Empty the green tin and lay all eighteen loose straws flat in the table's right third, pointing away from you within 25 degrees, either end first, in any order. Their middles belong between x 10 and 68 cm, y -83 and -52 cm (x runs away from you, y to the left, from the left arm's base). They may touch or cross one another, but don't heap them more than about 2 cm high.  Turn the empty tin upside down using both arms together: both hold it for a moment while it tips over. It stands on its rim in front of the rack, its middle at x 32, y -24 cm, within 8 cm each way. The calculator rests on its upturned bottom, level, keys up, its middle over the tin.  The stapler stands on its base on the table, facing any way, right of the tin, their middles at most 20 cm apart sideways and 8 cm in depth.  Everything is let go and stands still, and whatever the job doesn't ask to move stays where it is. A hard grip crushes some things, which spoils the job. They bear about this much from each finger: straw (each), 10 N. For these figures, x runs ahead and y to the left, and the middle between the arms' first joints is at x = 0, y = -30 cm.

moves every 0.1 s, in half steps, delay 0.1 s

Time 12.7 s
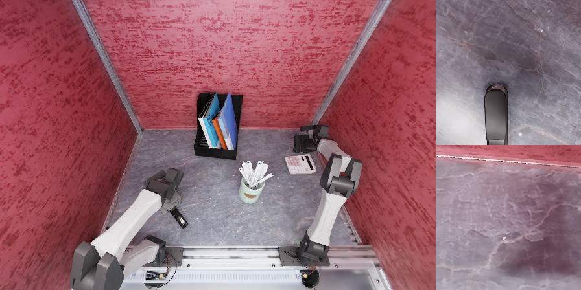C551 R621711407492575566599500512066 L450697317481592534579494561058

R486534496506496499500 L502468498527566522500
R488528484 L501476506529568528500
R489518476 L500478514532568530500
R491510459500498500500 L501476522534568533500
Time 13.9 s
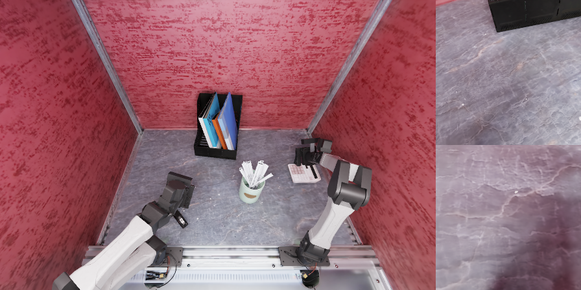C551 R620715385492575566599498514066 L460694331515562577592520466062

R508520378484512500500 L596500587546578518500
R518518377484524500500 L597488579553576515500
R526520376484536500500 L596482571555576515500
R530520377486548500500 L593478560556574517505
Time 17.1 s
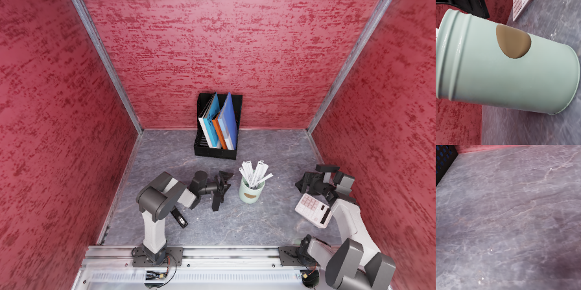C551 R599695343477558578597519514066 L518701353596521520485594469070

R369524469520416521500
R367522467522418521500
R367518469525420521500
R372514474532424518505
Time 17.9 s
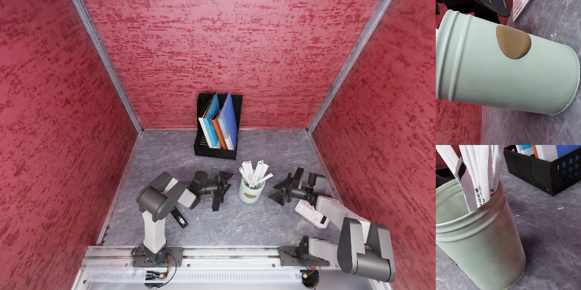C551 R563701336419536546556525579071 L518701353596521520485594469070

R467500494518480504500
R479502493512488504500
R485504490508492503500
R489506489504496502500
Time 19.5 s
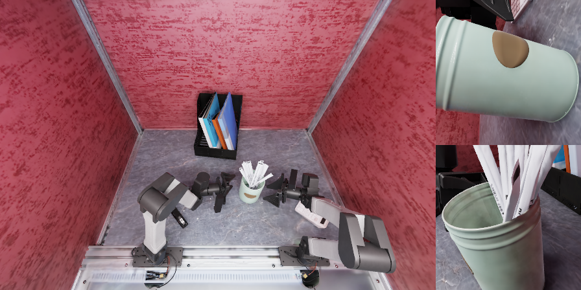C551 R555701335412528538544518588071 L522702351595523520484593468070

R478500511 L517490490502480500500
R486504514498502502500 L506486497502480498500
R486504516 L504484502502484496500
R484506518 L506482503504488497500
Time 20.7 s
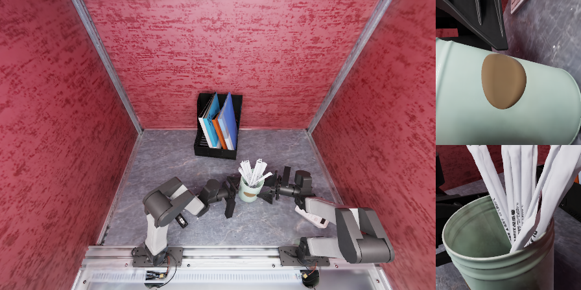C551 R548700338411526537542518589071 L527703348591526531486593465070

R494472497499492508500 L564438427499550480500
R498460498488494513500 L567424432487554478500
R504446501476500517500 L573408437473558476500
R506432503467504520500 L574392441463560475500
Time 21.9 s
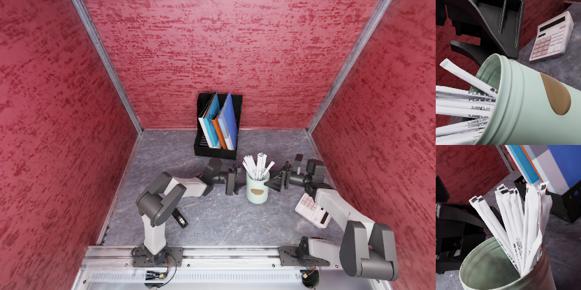C551 R555684341415528544552550569074 L536690351598519503489568428070

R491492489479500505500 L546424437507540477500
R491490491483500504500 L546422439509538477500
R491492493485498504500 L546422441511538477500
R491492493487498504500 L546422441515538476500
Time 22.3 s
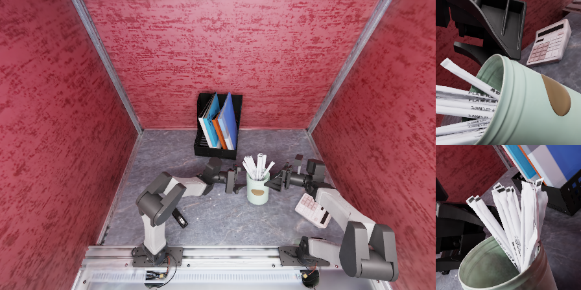C551 R555683341415529544552554566074 L536691350598519502489565425070

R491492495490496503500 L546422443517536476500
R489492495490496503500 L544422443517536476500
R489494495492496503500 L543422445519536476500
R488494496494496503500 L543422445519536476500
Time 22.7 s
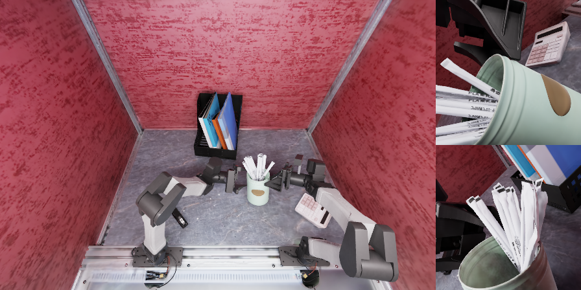C551 R555683340415530543553555565074 L536691350598518501489563423070

R490494497494496503500 L543422445519536476500
R488494496494496503500 L543422445519536476500
R491498495499496506500 L546426443525536481500
R491502493505494509500 L546428443530536484500
R493506491511494509500 L546434439536536488500
R494510487517492510500 L544440437539536493500
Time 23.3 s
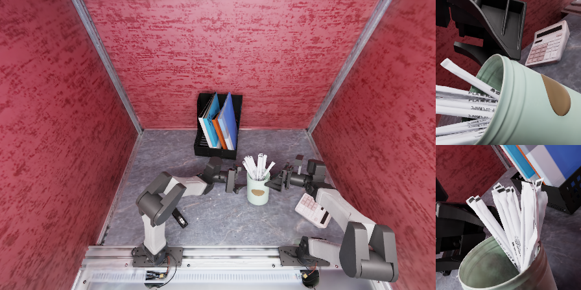C551 R555683341415528544552554566074 L536691350598519500488565425070

R494512485519490508500 L543446433541532495500
R494514487521488507500 L543452433541530495500
R495516489522488505500 L540460437541526495500
R495516489524490503500 L538468436541524495500
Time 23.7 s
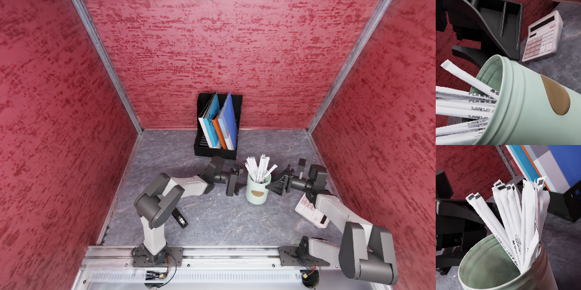C551 R556686339413520546549547573074 L537690350597525501482575436070

R497518490520490501500 L531478446535520496500
R500520488516490498500 L522488452531516498500
R505518489506494499500 L508494467520510499500
R510518487 L494502481514504500500
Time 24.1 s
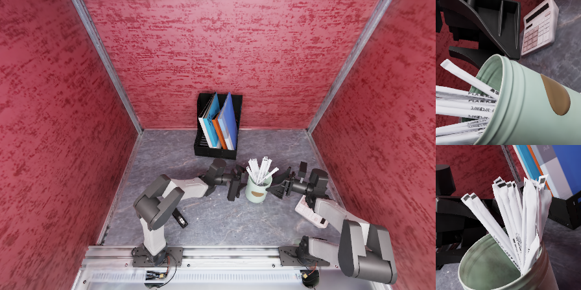C551 R557687338413516546548540578074 L538690350596527504480581445070

R516518488496498501500 L481510493508500503500
R522520487492500501500 L469516506503496504500
R524532483495500489500 L464524512510496499500
R525542481501498478500 L464532512519498494500
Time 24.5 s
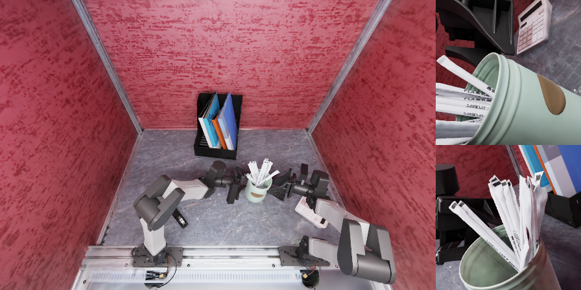C551 R559690336412517544547539579072 L536692348596528504478583448070

R521550480510498467500 L464542514530500490500
R522552485517498460500 L470542514538504487500
R522550489517502462500 L480524512540504487500
R519550490514504466500 L486500512540504487500
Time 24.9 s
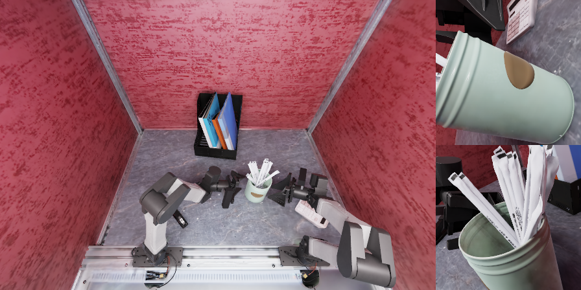C551 R561696333414525543549527583072 L531704349596528506478587455070

R517542494507504475500 L493478511536504486500
R513534496505504480500 L493474511528504489500
R512522500502504486500 L491480509519502492500
R510518499499504490500 L489488505513500496500
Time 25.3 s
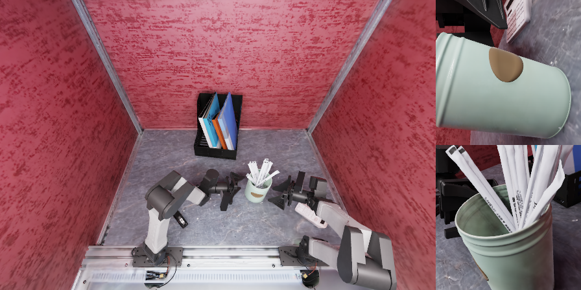C551 R562699332416530545552520583072 L532702350597523507481592466070

R508514501499502492500 L490494503508500497500
R508512501499502492500 L490498503506500497500
R506512501497502494500 L488498500
R506512501497504494500 L490500501
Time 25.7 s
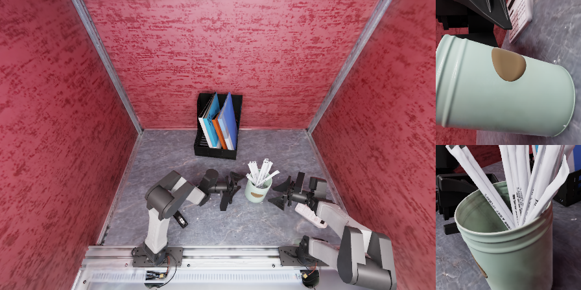C551 R562700332417531545552518583072 L531701350597521508482593469070

R506510501497504496500 L494498501
R504506501
R502504500
hold
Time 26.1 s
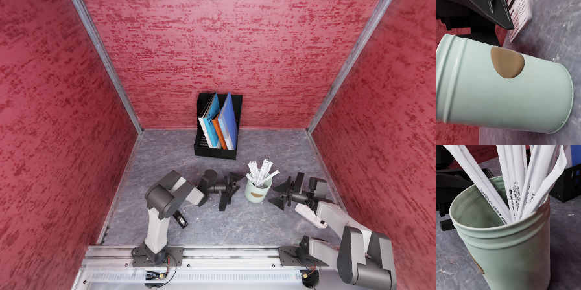C551 R563701332418534546554518582072 L530701350598521508483594471070

hold
hold
R493498509502498502500 L506500501498494502500
R486496518503496506500 L514500500498490502500
R478494527505494509500 L518498500499486504500
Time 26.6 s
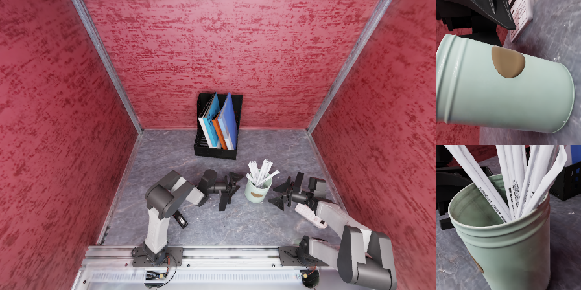C551 R562702332418534545553519583072 L530701351597521509483594471070

R475488535509496511500 L520496501500484502500
R480482534511496509500 L520494501498484502500
R484480528511498509500 L518492504498482502500
R483482522507498507500 L518490502498486500500
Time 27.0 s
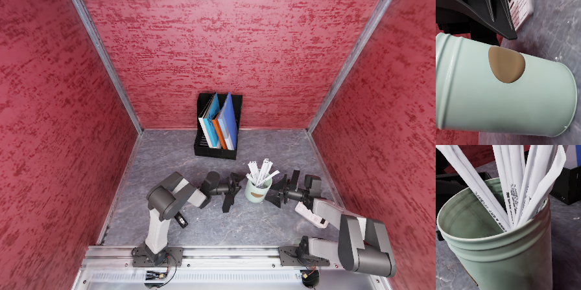C551 R559703335416531544551520584072 L532702350596523514482594470070

R478484517505498507500 L523488497500490500500
R474486517503498504500 L529486494500494498500
R475488519503500504500 L534484490
R484486516505500505500 L534478484501504494500
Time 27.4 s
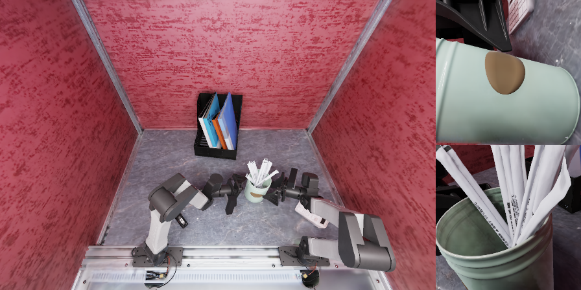C551 R556701337414529543549519585072 L534702349595524517482593469070

R491484511509498505500 L535474476501512492500
R491480505511496505500 L544470459501520490500
R491478505513492506500 L549466448504528488500
R492474503515490506500 L554462438504534486500
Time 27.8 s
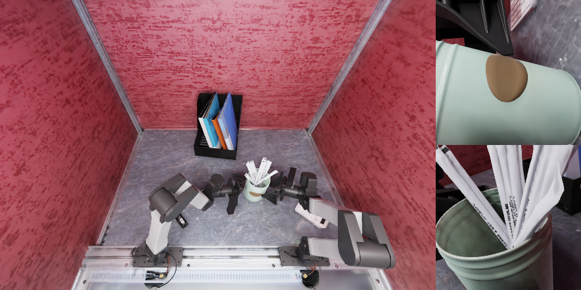C551 R555701338415528543549519585072 L535702350595524520483593468070

R492472501515488506500 L558460427504538484500
R494464501511490509500 L562454423498544484500
R496458501507490511500 L565446420492548483500
R501442504492496515500 L570428426478552481500
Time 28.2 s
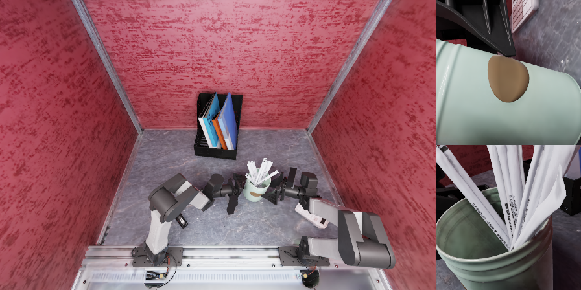C551 R555701338414528543549520585072 L535702349596523518484593468070

R507426509480502518500 L573408435466556480500
R508412515469506518500 L574392441456556478500
R506408513463508519500 L570382438451556476500
R503418504457510519500 L565386432451556476500
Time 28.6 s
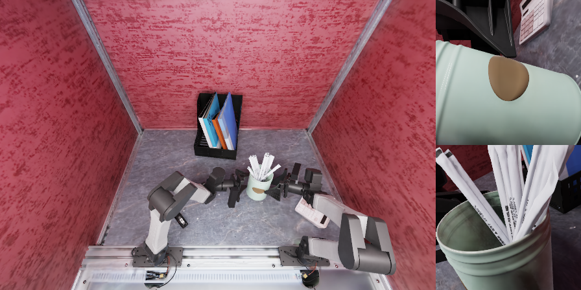C551 R559693341416530545553534578072 L539697353598520507486586450070

R501430496456510517500 L562390427453554476500
R497448492462508513500 L556400424465550477500
R495460489470506510500 L554406426477546477500
R493474489479504509500 L552414428489542478500
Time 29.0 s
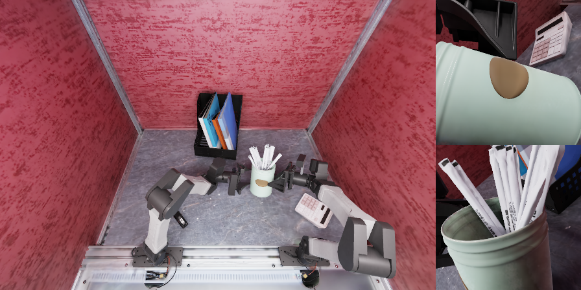C551 R560685342417533545556548568072 L541692353599515498488574433070

R493480491485502506500 L551418432497540479500
R492480497489500505500 L550414438505538478500
R494476501493498505500 L550410444509536477500
R492478501497498506500 L549410446513534477500
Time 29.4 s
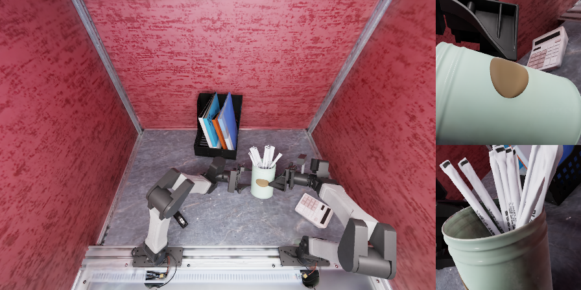C551 R561684341418536544557554562072 L542692351599514494486566426070

R492482501499498506500 L549414446515532478500
R492486501499496506500 L547416446515532478500
R492486501501496504500 L547416446517532478500
R492486501501496504500 L547416446517532478500
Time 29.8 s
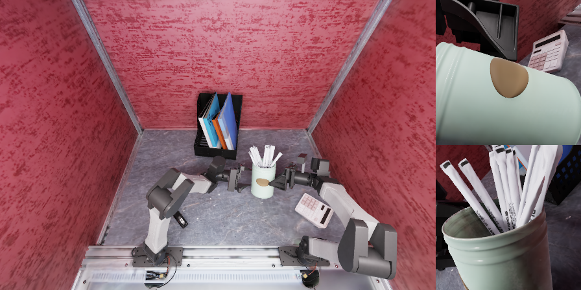C551 R561684341418537544557555560072 L542692351599513493486565425070

R492484503503496504500 L547414448519532478500
R492484503503496504500 L547414448519532478500
R492484503503496504500 L547414448519530478500
R492484503503496504500 L547414448519532478500
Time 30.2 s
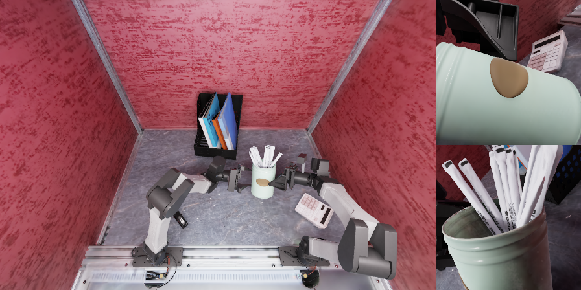C551 R561684340418537544557556560072 L542692351599513493486565425070

R492484503503496504500 L547414448519532478500
R492484503503496504500 L547414448519532478500
R492484503503496504500 L547414448519532478500
R498484504497498508500 L555412449511530477500
R506482503489500509500 L561410449505528476500
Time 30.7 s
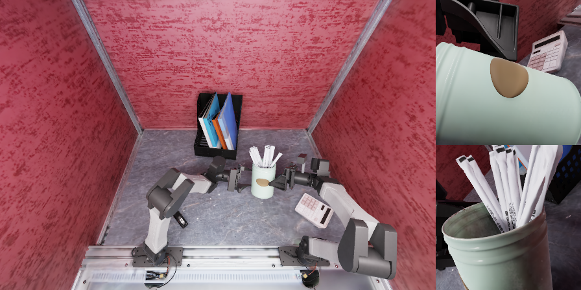C551 R561684340418537544558556560072 L542692351599513492486564425070

R520480505476504513500 L577404451489526472500
R531480506466508516500 L588400455479522471500
R540482505459512519500 L596396458472518468500
R540484503455514518500 L598392460470514466500
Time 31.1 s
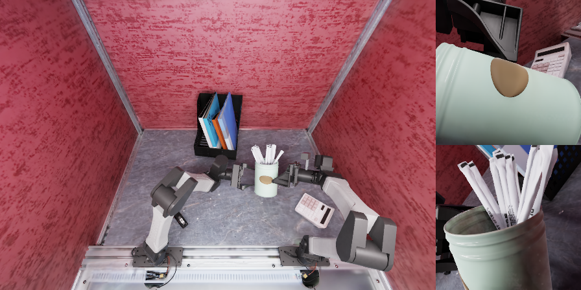C551 R565682342419539544558564550072 L547692351599509491488552415070

R538488501455514518500 L597388466468510464500
R536488503455514518500 L594382472469506462500
R536490503456516517500 L594378478469502460500
R534492502454516516500 L593374484471500460500
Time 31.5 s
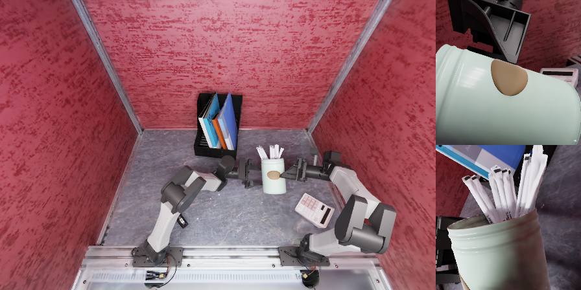C551 R575681346421543544558575531072 L556692351600502493492527404070

R538498505456518517500 L596374494471494458500
R541504511456518517500 L599376501469490458500
R542512515456518517500 L602380509469486458500
R544516520456520517500 L601382517469482458500
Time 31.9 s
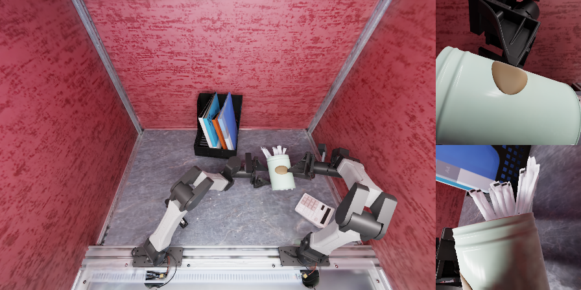C551 R585680351425547547558580514073 L565692352600497498498502400070

R538518521455520518500 L596382524467478457500
R532518520453522518500 L589384530467476457500
R514514516451522518500 L571384531465478461500
R497512510447522517500 L554384533464480463500
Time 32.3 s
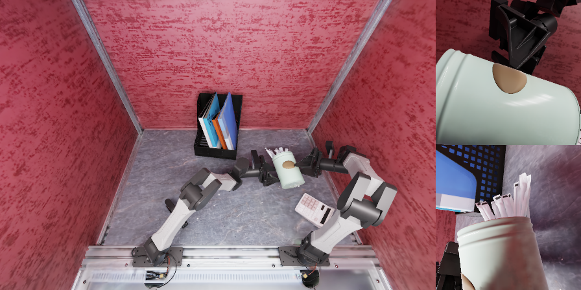C551 R595683358429550550557582498073 L576694355599492507505478402070

R479506503447522517500 L538384531464482465500
R470502498447520517500 L530386532466482467500
R462502495445518517500 L524390533468482470500
R458502495446516515500 L520396535467482472500
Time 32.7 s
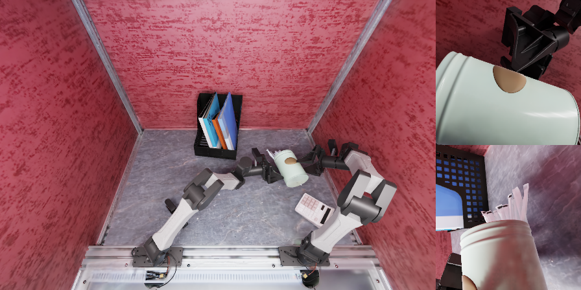C551 R599683362435557550555581480073 L579693356599492512507457410070

R455502492443516517500 L518402537467482474500
R451500488441516519500 L516406536467484474500
R452500484441516519500 L516412536467484476500
R450498480441516519500 L516416536467484478500
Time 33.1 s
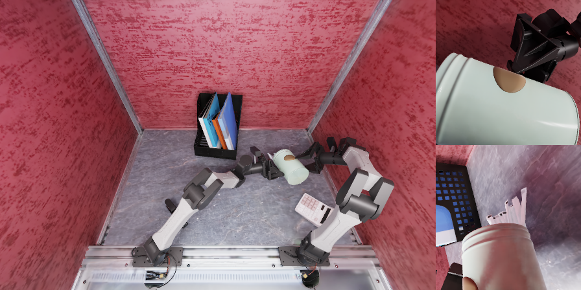C551 R599683366441565548554576463073 L579691358598492516508439421070

R449498471443516521500 L514422530468486480500
R448496463447518523500 L515428524472486484500
R450500435457516525500 L514434500482488486500
R451500411466514528500 L515438476494490487500
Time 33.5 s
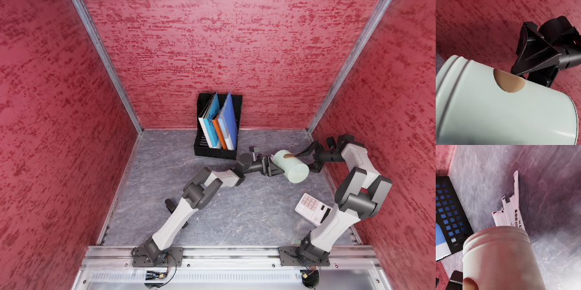C551 R600684367447573543550568447073 L579690358598495518508425435070

R450498387474514529500 L516442452502492486500
R452488373480512530500 L516432440508490485500
R450478373490510531500 L514424435514490484500
R448474374496510532500 L514422435516488484500
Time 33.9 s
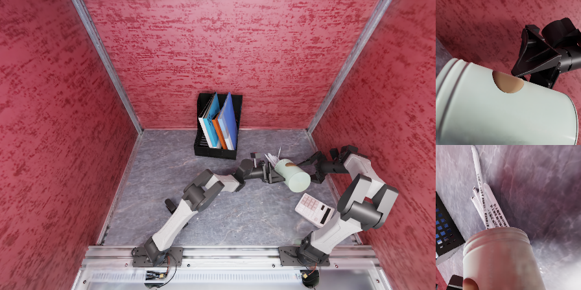C551 R601689355451575544545565439073 L579694347599497512505423437070

R450478373504508533500 L517426432520488484500
R450480373508508535500 L517428430524488483500
R449478377514508536500 L517428430528488483500
R449478379516506534500 L517428432531488482500
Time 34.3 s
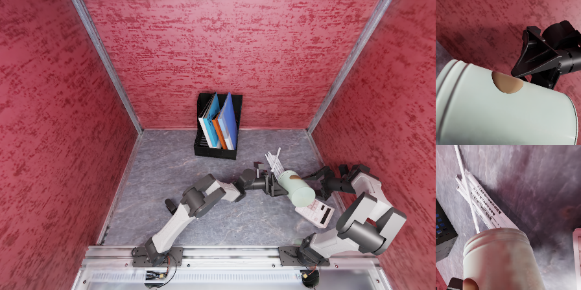C551 R602691334455573552538568438073 L580695329600498505502426433070

R448474405514504534500 L516424454527486481500
R446472431512500532500 L515422476525484481500
R443470456508496531500 L514422498519484480500
R444470467504496533500 L513422506517484480500
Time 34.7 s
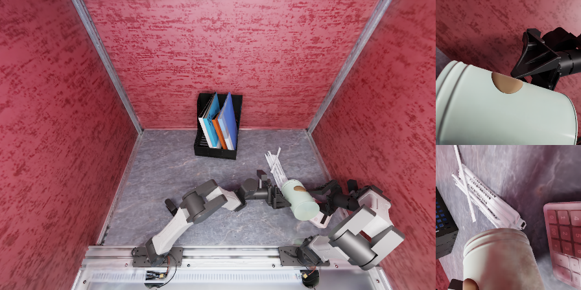C551 R602691324457569559536573441073 L580696320600498502500431428070

R444472469502498533500 L515422508514484482500
R444472469500498532500 L515422508512484481500
R444474467500500532500 L515422506510484481500
R446472469498500532500 L515420508510484481500
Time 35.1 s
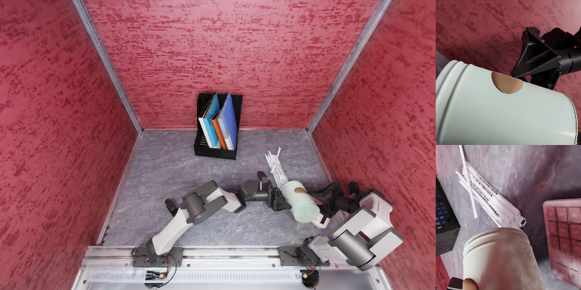C551 R602691322456567560536575444073 L580696318600498501499434425070

R445472471498500534500 L515420510508484481500
R444472477496500534500 L514418516508482481500
R444472479496500534500 L514418518508482481500
R444472481496500534500 L514418520507482481500
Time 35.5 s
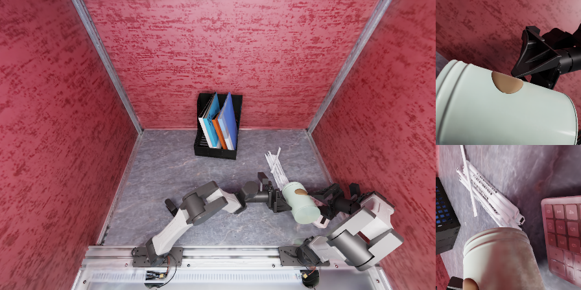C551 R602691321456566561537575445073 L580696317600498501499434425070

R444474481496500534500 L514418520507482481500
R444474481494500533500 L514420520507482481500
R444474481494502533500 L514420520507482481500
R446474481494502533500 L514418520507482481500
R438470484489500537500 L505416523502480482500
R431466489487500541500 L497412526498478484500
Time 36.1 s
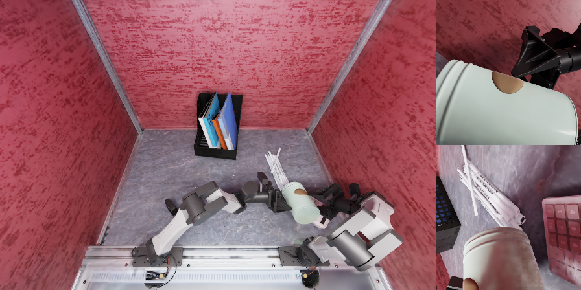C551 R602691321456566561537575446073 L580696317600498501499435424070

R407454500476500547500 L473406537487474488500
R388442510465500554500 L452400546477472491500
R370432520454502561500 L431396552465470491500
R362426525444506563500 L422398555459470493500
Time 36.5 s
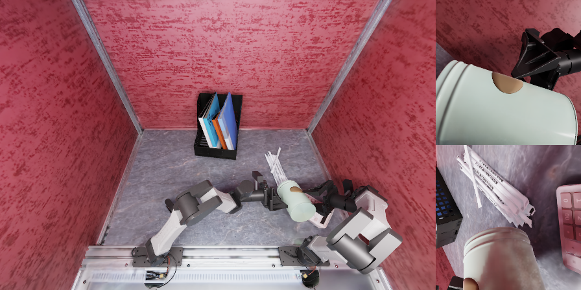C551 R595689324450567555535574443073 L573692319600500507505430429070

R356430526436510562500 L414408558453470492500
R354430526430512560500 L408422561449470491500
R349434527428512555500 L402436560445470489500
R349436529427512551500 L398448560443470489500
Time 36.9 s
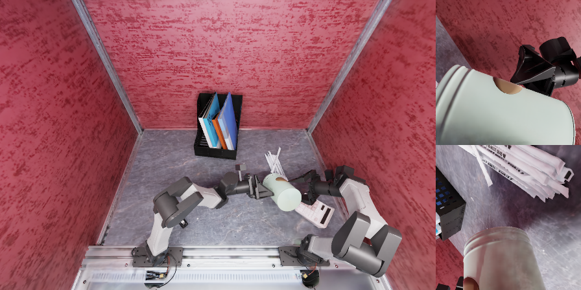C551 R576682333440570539525563426073 L553682328598502520512414450070

R349442533428508545500 L400464558443468487500
R352444536430506540500 L400476556445468485500
R356452538433502534500 L405488552448466481500
R356456540437500532500 L407496547452468480500
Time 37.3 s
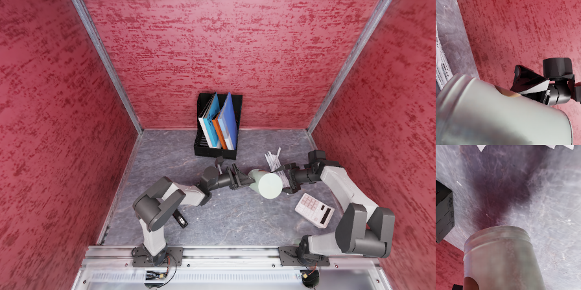C551 R559681341436574521521543412073 L536678337594503534513405472070

R357462542440498531500 L412502543452468480500
R359464543440498531500 L414504539454470480500
R359466543442496531500 L419504538456470482500
R359468543443496533500 L419504536458472483500
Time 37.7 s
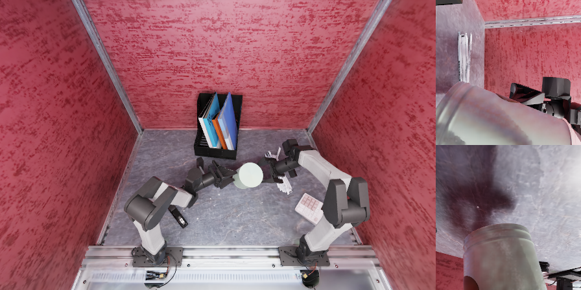C551 R539684350434575496522514403073 L516682348584507554507400501070

R362472541445496539500 L423504533459474487500
R364476541444498541500 L428504529459476489500
R379482533448500542500 L445506521463482491500
R394486527453500538500 L460508515467486494500
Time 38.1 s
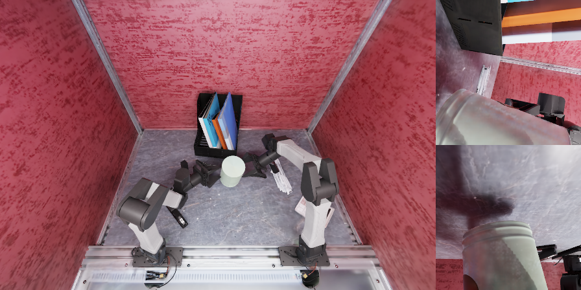C551 R524688358430568479524495403073 L502686355572515567502402520070

R424492512466502532500 L488510500479496493500
R445496503478502527500 L505512491489504493500
R462500497487502523500 L518512484495508493500
R468506500491502521500 L522516485499510494500
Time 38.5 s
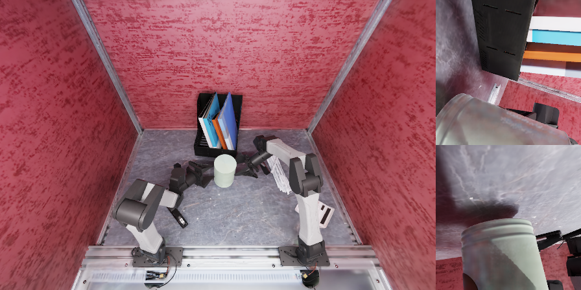C551 R517693361426561471523482404073 L495692359565524572499405532070

R470512500493500519500 L520520486501508494500
R471516502495500520500 L518520488503508494500
R473512503497500520500 L518514488503508494500
R473506503499500520500 L516508488504506497500
